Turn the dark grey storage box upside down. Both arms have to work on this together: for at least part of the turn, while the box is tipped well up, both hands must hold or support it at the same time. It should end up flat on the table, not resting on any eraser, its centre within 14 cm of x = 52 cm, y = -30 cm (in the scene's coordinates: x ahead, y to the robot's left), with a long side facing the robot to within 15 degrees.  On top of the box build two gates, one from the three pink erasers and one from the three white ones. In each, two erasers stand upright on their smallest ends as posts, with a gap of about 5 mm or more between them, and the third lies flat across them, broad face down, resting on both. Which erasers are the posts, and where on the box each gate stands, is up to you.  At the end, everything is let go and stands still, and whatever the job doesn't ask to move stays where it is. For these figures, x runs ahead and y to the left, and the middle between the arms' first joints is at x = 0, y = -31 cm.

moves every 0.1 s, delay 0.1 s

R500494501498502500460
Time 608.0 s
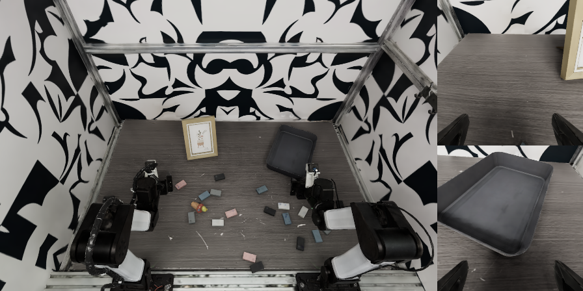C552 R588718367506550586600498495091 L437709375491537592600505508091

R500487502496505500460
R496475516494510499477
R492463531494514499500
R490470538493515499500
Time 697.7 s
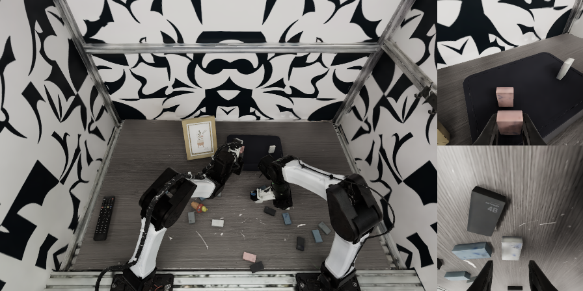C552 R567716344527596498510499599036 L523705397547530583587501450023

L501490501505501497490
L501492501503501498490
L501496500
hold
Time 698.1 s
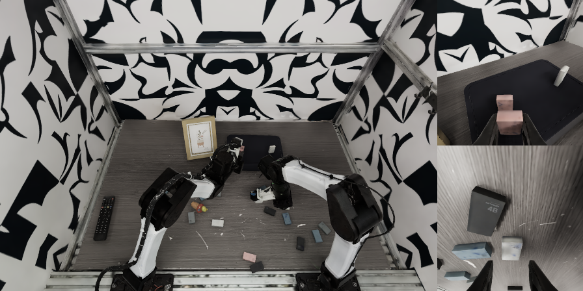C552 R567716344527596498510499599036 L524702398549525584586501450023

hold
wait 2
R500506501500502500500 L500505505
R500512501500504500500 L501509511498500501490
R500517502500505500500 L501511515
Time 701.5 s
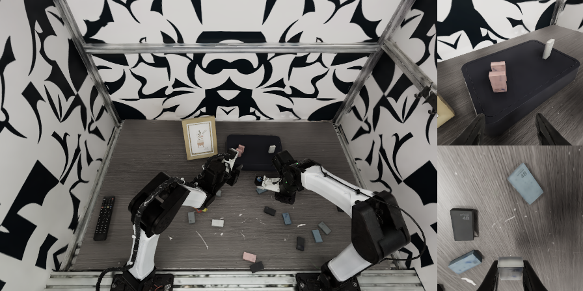C552 R565709349502598521538480590023 L519708382556535575579504439055

R493474523515512518490 L509492457499516506491
R493474524516512519490 L509493455499517507491
R494475522515511518490 L507495457498516506494
R493472525516512518490 L507496455498517507500
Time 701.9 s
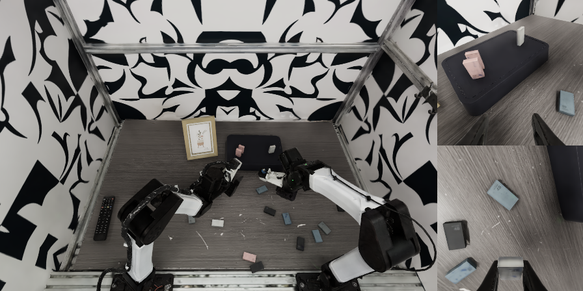C552 R565706353493595531550476583023 L520708369564539565569508428046

R492471528517512519490 L506498454497517507500
R492472527516511518490 L505499457497516507500
R492471528517512519490 L506499454497517507500
R492469530518512520490 L505500452497518508500
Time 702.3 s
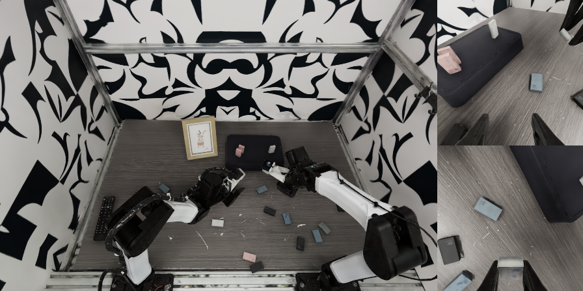C552 R564703357486590541561475575023 L521708358571545554557510418046

R493470528517511518490 L503501455497516508500
R493469531518511519490 L503501453496516508500
R493467533520512520490 L502502451496517509500
R494468530519511518490 L501504455496515508500
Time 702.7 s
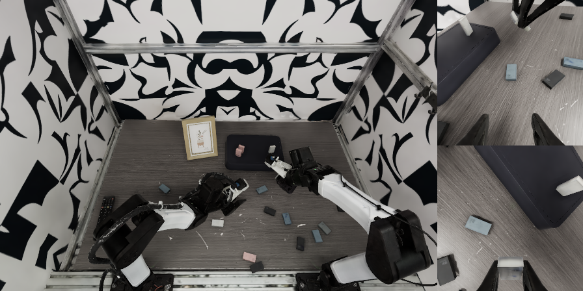C552 R562702362480584551571476566023 L522708345575551542542511410046

R494466531520511519490 L501504453496517508500
R493463534521512520490 L500505451495517509500
R494464531520511519490 L499504455496516508500
R494463532521511520490 L499502453496516508500
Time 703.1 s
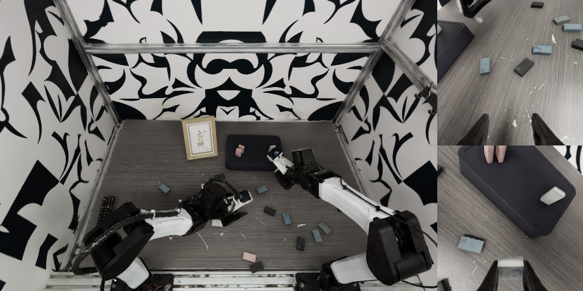C552 R561701366477576560579478557023 L522709335577557530529511405046

R495462533521512521490 L498503451495517509500
R496464531520511519490 L498504455495515509500
R496464532521512519490 L498503453495516509500
R497466533521513520490 L498502451495517509500
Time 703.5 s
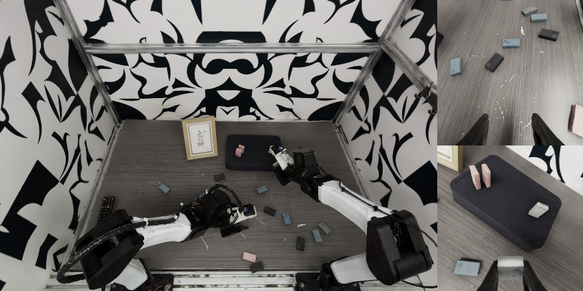C552 R559697373474564572587484546023 L523710321575564515512510401046

R498471529519511517490 L499499457496515507500
R499472530519512518490 L500496456496516507500
R499470531521513520490 L501495456496517508500
R500470527520512518490 L502493463497515506500
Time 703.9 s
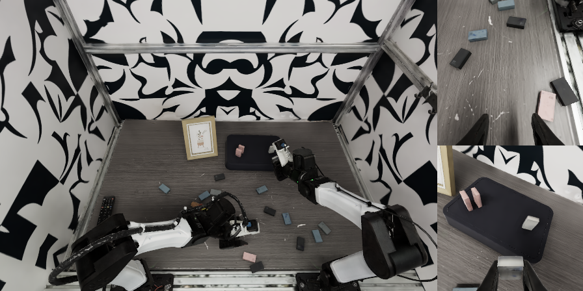C552 R558697379475553581593491535023 L522712308571571501495506400046

R501478531521513519490 L502499465496517506500
R502482536523513520490 L500507467496518508500
R502482531521511517490 L500507473496515507500
R504485524518508513490 L500510482497511505500
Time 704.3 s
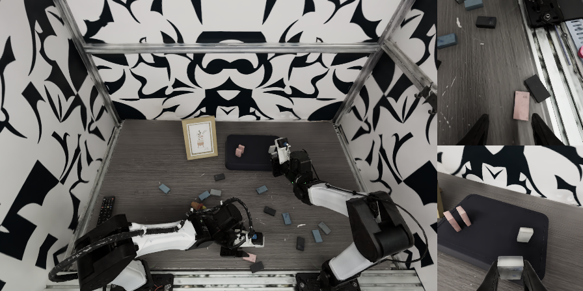C552 R557701385478544587597498525023 L524713301567574490481504402046

R505479519517505511490 L498509490497506503500
R506481518516504509490 L500507494498505502500
R506488514513503507490 L501506495498504501500
R508488512511502506490 L502503496498503500500
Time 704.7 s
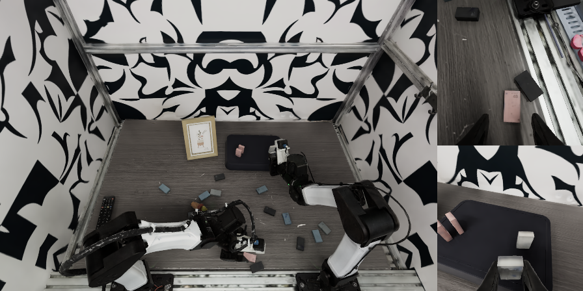C552 R557706389479538590598502522023 L523717298562577485475501403046

R507486512511502506490 L503501497499503500500
R506484511511502506490 L503500497
R505485510511502506490 L502500497
R505486509510501505490 L503499497
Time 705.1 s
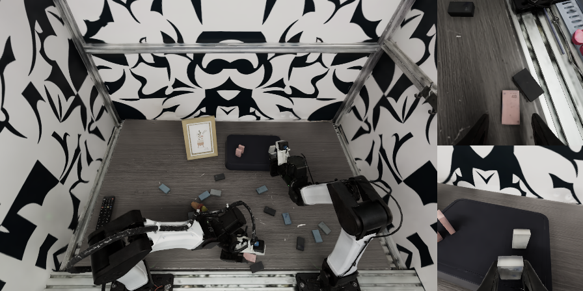C552 R558709391480536591598502520023 L523719298561577484473501404046

R506486509509501505490 L503499497
R505485508509501505490 L502500497
R503483507509501505490 L502499497
R502481507509501505490 L501498497
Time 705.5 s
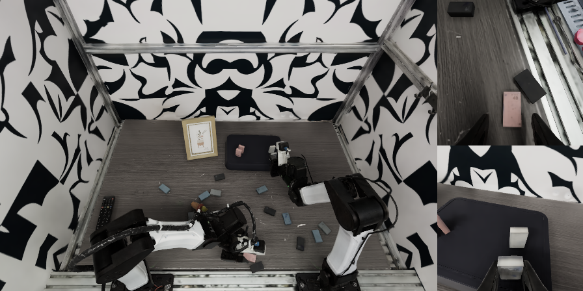C552 R559710392481535592598502520023 L524719298562577484473502404046

R502481506509501505490 L500498496
R502481506508501505490 L500497496
R502481506508501505490 L500498496
R502483505507500504490 L500498497
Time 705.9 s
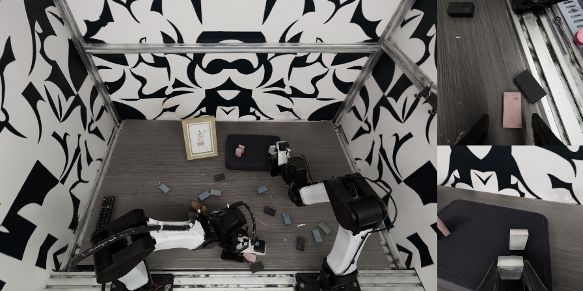C552 R559709393481533592598503519023 L524719298562577483473501404046

R502486504506500503490 L500498497
R500489502505500502490 L500498498
R499494501503500501490
R499498500
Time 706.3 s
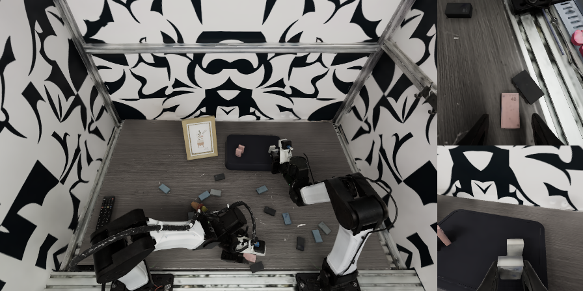C552 R560706394480527594598505519023 L524719297562577482472500404046

hold
hold
R499502499
R499502499
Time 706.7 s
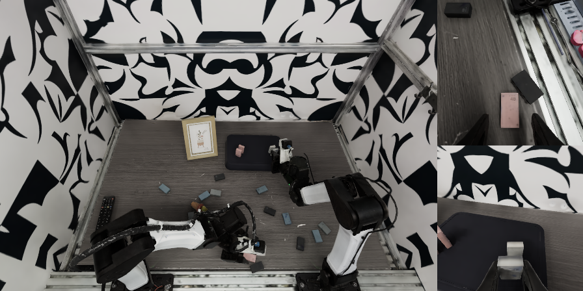C552 R560706394480527594598505519023 L524719297561577482472500404046

R500502499
R500502500
hold
R501505507 L499506502500500500493
R503509513498500499490 L498513503500500500493
R502510515 L498517502
R503505514 L497522502
R502502510 L491526501
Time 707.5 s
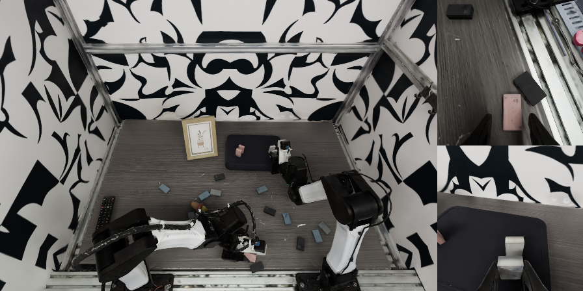C552 R560711396481530593598505519023 L524721298562576482472501404040

R501501507 L488526501
R500497507 L489525501
R501498506 L493524500
R501499506 L496515499
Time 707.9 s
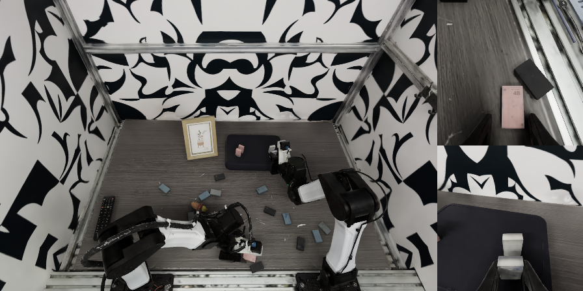C552 R560712396481530594598505519023 L523726299562576482472501404039

R501500505 L495508498
R501500505 L492506497499499503474
R501500504 L492504496499499503474
R501500504 L493503496499499503487
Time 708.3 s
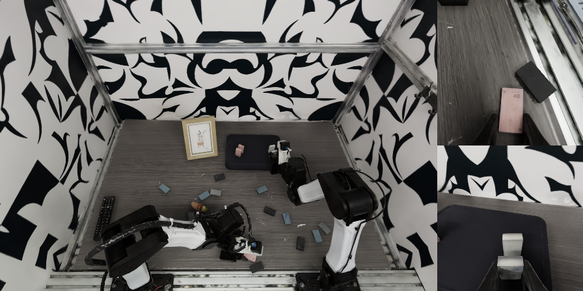C552 R560712397481528594598505519023 L523726299563575482471501404024

R501500504 L493503497499499502491
R501500504 L496502498499499502491
R501500504 L497500498500499502491
R501500502 L497487498500495502490
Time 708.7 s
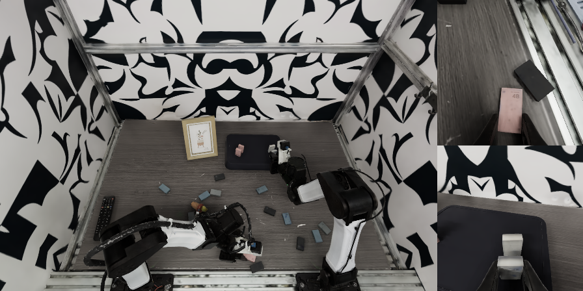C552 R560712397480528594598505519023 L523725299563576482471500404024

L496475499499491502490
L497465511500485501490
L496464523500481501490
L494473527499480502490
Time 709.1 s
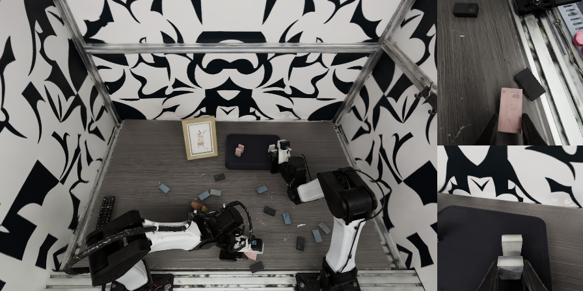C552 R560712398480528594598505519023 L523715300566574487479502402024

L491479531498479504490
L490480534498478504490
L491477536498478503490
L492475538499478502490
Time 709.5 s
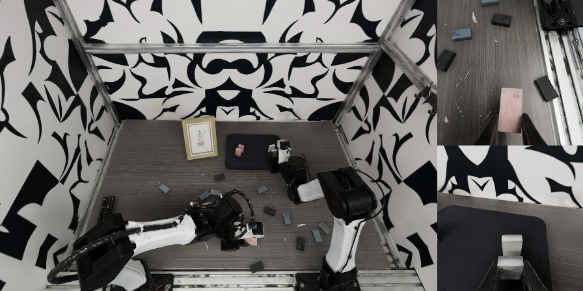C552 R560712398480528594598505519023 L523707309566575499497501400024

L493475539499477502490
L493478538499478502490
L493481540499478502490
L493484543499477502490
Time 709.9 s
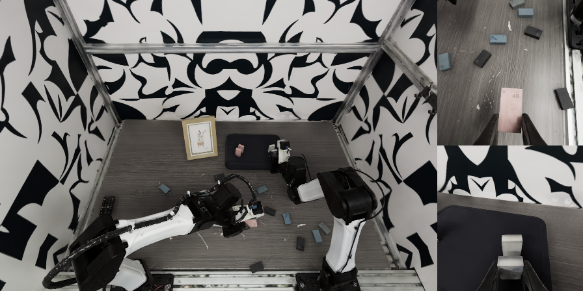C552 R560712398480528594598505519023 L523698320565575511516501401024

L493488543498478503490
L494495545498478503490
L493500547497478503490
L493503546498478503490
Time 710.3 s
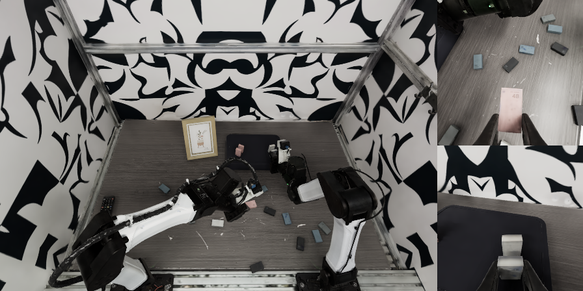C552 R560712398480528594598505519023 L523692334562575523535500406024

L493504547498478503490
L494505548499478502490
L494506550499478502490
L493507551499478502490
